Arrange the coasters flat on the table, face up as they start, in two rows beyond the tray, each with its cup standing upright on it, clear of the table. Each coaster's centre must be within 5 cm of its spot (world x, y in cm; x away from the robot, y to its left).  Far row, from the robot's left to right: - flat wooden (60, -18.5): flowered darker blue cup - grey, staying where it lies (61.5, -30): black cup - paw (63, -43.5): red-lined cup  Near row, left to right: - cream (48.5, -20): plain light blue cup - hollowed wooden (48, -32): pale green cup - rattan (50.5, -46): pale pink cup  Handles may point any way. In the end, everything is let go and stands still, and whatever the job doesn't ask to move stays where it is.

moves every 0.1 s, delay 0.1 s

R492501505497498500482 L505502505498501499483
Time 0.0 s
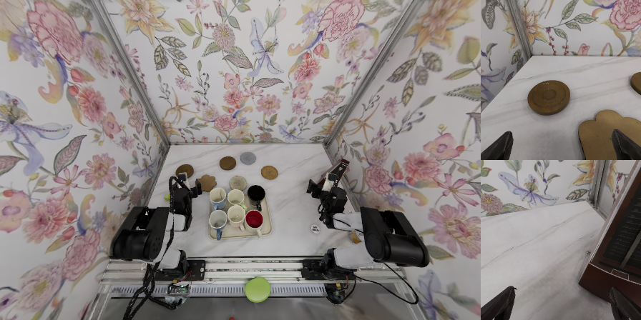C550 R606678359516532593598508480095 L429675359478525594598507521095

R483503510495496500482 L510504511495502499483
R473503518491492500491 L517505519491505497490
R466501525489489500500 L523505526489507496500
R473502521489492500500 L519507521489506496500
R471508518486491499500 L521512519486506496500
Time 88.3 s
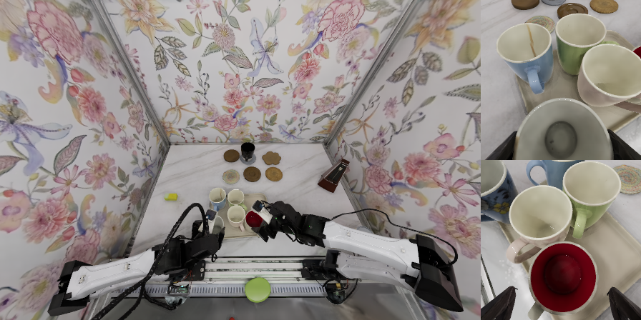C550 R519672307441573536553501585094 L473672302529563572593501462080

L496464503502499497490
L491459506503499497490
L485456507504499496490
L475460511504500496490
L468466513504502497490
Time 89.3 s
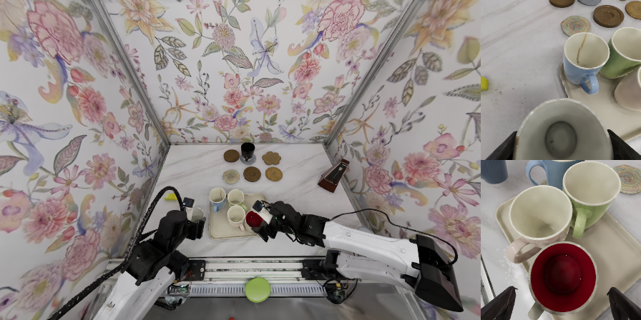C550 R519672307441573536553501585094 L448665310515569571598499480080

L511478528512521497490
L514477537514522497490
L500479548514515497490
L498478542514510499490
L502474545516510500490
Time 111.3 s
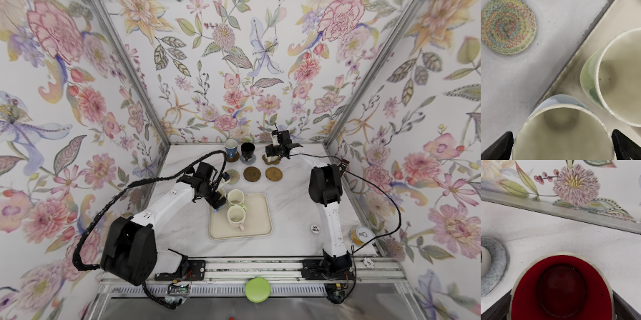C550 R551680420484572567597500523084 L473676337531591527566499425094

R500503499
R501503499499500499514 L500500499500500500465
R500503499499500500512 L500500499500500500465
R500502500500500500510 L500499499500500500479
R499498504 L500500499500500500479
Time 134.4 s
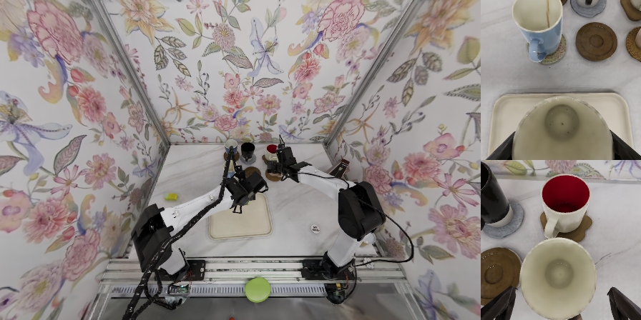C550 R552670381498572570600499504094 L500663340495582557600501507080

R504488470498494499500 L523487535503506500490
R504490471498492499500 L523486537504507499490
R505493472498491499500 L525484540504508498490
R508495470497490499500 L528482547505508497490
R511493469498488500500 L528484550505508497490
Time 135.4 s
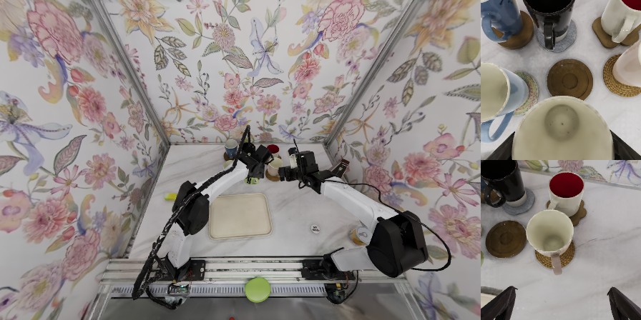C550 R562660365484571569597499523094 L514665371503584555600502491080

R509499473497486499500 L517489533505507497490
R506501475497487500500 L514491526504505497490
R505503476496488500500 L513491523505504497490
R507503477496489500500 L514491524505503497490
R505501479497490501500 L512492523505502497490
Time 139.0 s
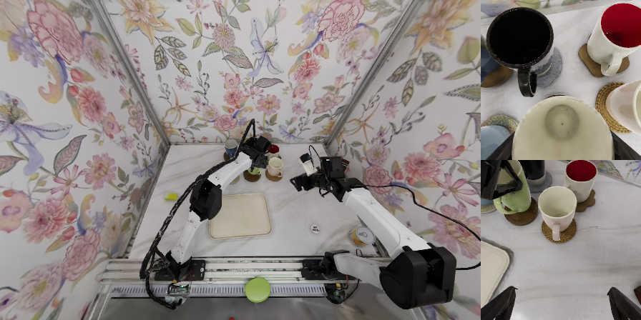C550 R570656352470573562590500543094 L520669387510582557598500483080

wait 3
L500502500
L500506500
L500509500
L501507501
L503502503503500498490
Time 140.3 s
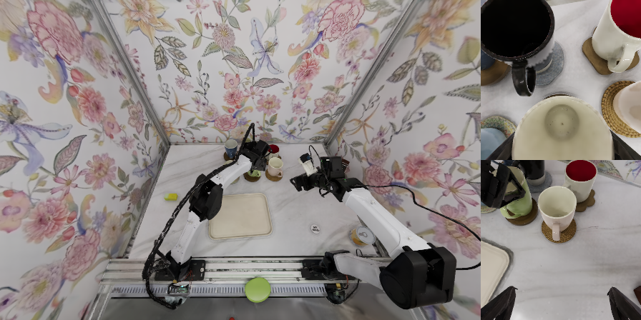C550 R570657352470573562590500543094 L520674387509581557599501483080

hold
hold
hold
L500501498
L500501498
L500500498
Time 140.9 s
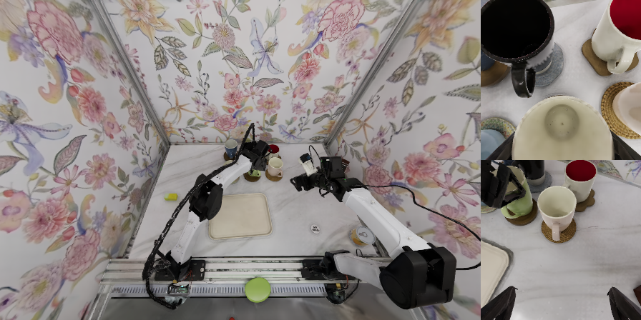C550 R570657352470573562590500543094 L520674387509581558599501483080

L500500498
L500500498
L500500498
L500501498
L500500498
L500500498
L500500498
L500500498
L500500498
L500500498
L500500498
L500500498
L500500498
L500500498
L500501498
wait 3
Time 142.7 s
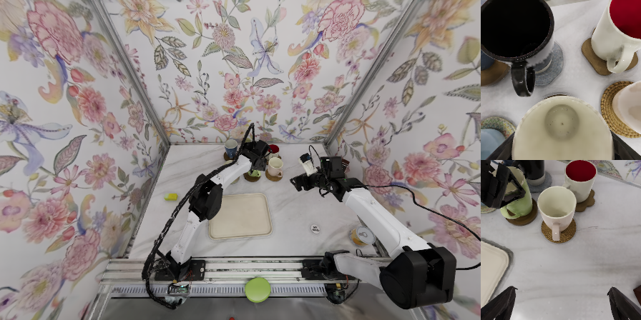C550 R570656352470573562590500543094 L520674387510581557599500483080

hold
L500500499500500500516
L500500499500500500516
L500500500500500500513
L501498502
L501493500
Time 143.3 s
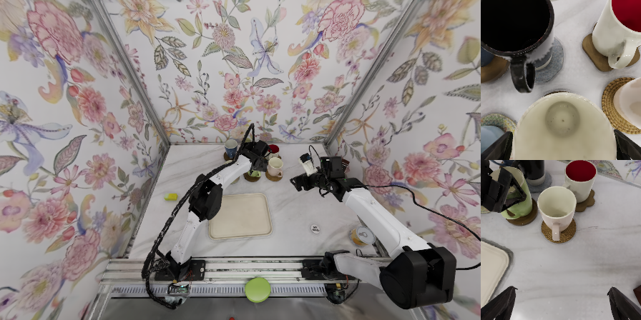C550 R570656352470573562590500543094 L519675386509582556598501483094

L500489497
L499484493
L499480490
L498477488
L499477484
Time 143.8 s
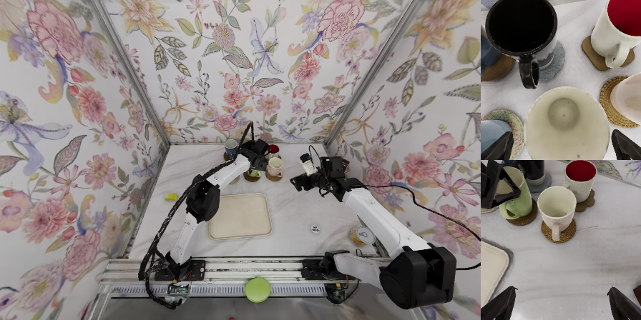C550 R570656352470573562590500543094 L518669384510582557598500482094

L496476480
L492476478
L481479477502500501500
L472482478503501501500
L465486481504503501500
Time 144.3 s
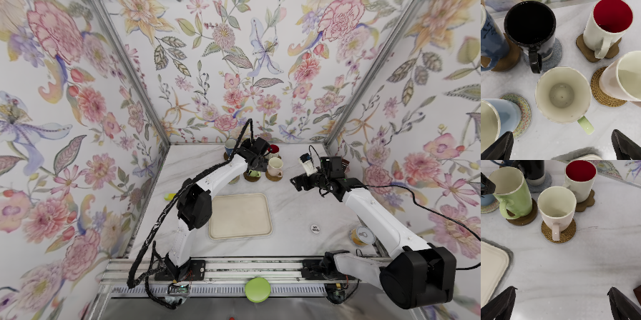C550 R570656352470573562590500543094 L514660372511583555598500481094

L466486488507505499500
L466488494507505498500
L465491496507506498500
L468491497507507498500
L468493495507508498500
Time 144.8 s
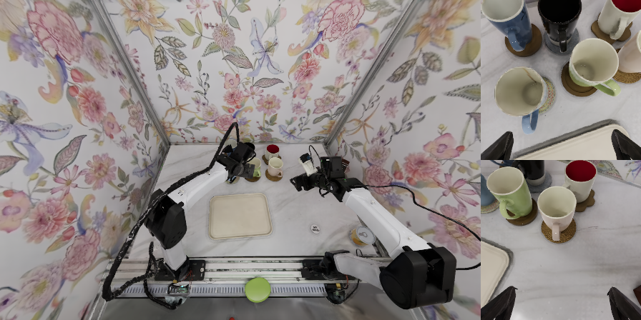C550 R570656352470573562590500543094 L497657364513581557597500477094

L481494500506506498500
L480494500506507498500
L477496499506507498500
L466499495506507498500
L477496499506506498500
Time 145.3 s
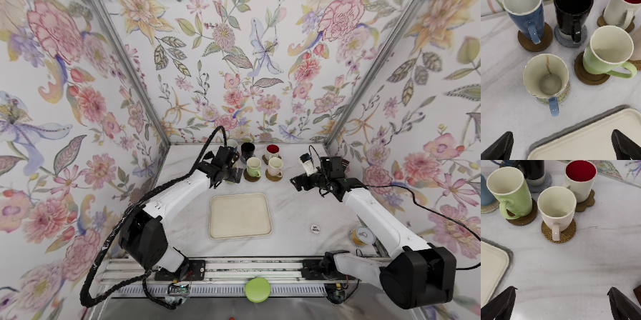C550 R570656352470573562590500543094 L483656358518579559596500472094

L480494500507507498500
L478496500506509498500
L469501495505509498500
L476499499505507499500
L483497499506508499500
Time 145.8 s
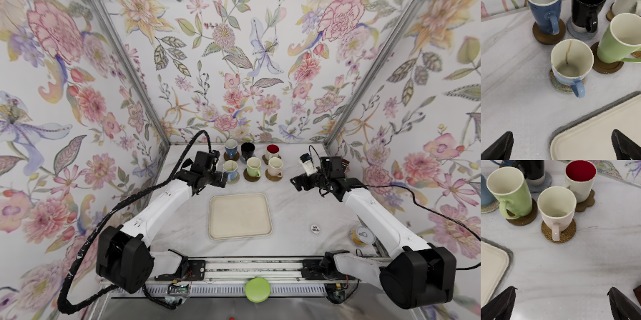C550 R570656352470573562590500543094 L468656354521576561595499469094

L487499501505508499500
L485501500504508499500
L483500502504506499500
L489499502505506499500
L494499503504506499500
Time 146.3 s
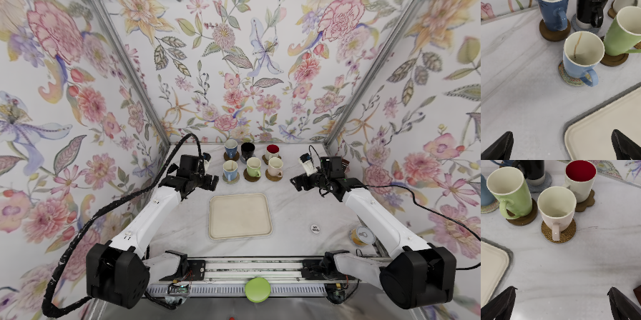C550 R570656352470573562590500543094 L461656352525575562593499463094

L496499504504505499500
L496499505504505499500
L495500505503504499500
L494499505503504499500
L494499505503503499500
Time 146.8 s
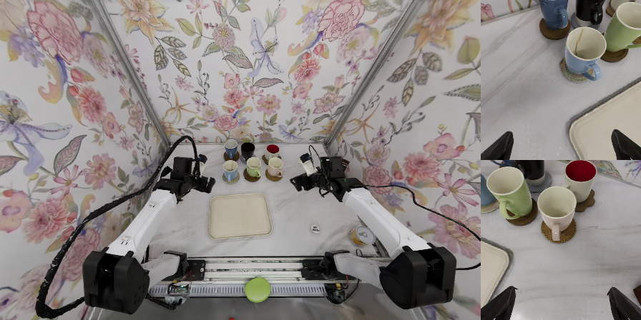C550 R570656352470573562590500543094 L458656351527574562592499461094

L496499504503503499500
L499500504502503499500
L501500505502503500500
L501500506
L501500506
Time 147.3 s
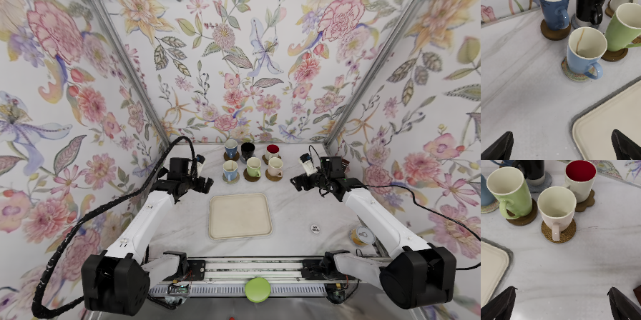C550 R570656352470573562590500543094 L457656350529573562591499459094

L501500506
L501501506
L501501506
L500501505
L500501504
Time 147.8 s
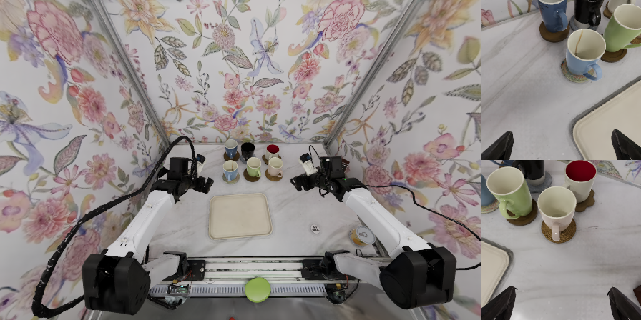C550 R570656352470573562590500543094 L457656351530572562591499458094

L500500502
hold
hold
hold
hold
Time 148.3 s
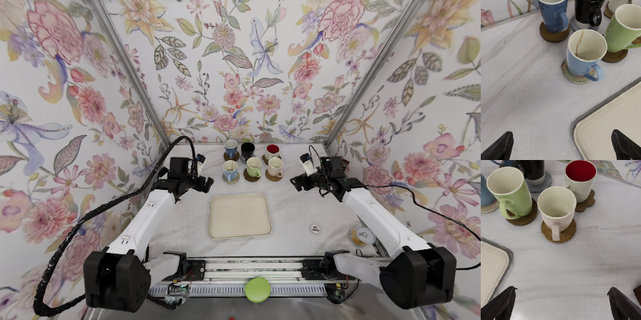C550 R570656352470573562590500543094 L457656352530572562591499458094

hold
hold
hold
hold
hold
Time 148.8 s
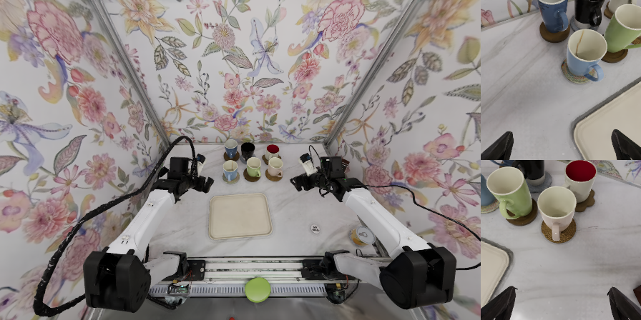C550 R570656352470573562590500543094 L457656352530572562591499458094

hold
hold
hold
hold
hold
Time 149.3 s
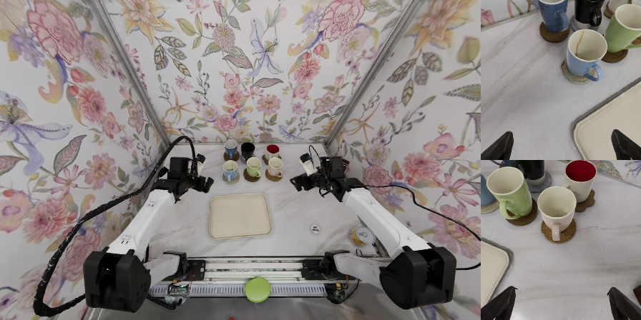C550 R570656352470573562590500543094 L457656352530572562591499458094

done
